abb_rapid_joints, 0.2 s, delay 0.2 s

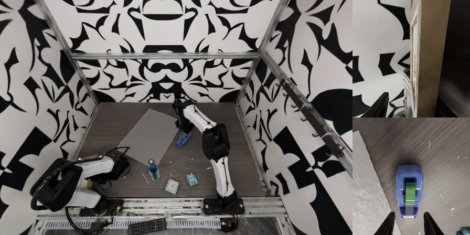R joints 27 126 114 -75 6 68, 401 -125 104, 8 -8 -99, -66 -75 1, 37. L joints -26 82 27 -63 -58 -38, 139 396 78, 11 88 -45, 0 -46 -89, 56. Camera -129 -56 887, 63 -2 -77, -1 -100 1
T_ROB_R: MoveAbsJ [26.6,126.5,114.1,-75.4,6.2,67.6], vmax, fine, tool0;
T_ROB_R: g_MoveTo 37.3;
T_ROB_L: MoveAbsJ [-25.6,82.1,26.6,-63.0,-58.3,-37.8], vmax, fine, tool0;
T_ROB_L: g_MoveTo 56.5;

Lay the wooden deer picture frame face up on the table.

T_ROB_R: MoveAbsJ [26.3,127.1,109.6,-70.9,5.9,68.0], vmax, fine, tool0;
T_ROB_R: g_MoveTo 37.0;
T_ROB_L: MoveAbsJ [-27.7,82.6,25.1,-56.8,-49.7,-36.3], vmax, fine, tool0;
T_ROB_L: g_MoveTo 56.4;
